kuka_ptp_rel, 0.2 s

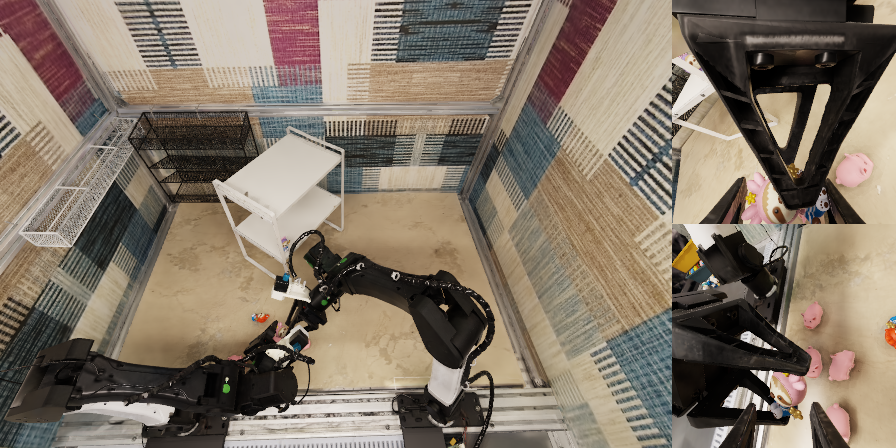R joints 45 102 69 -38 -56 -30, 169 52 146, -45 72 -53, 84 14 -52, 39. L joints -88 68 30 -18 -60 -11, 156 74 135, 87 -24 -44, -48 -65 -59, 51. Camera -117 -60 898, 63 -1 -78, -3 -100 -1

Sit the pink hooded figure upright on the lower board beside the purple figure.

R: PTP_REL {A1 1.02, A2 0.28, A3 -0.62, A4 2.58, A5 0.42, A6 1.82}
L: GRIP(44.8)
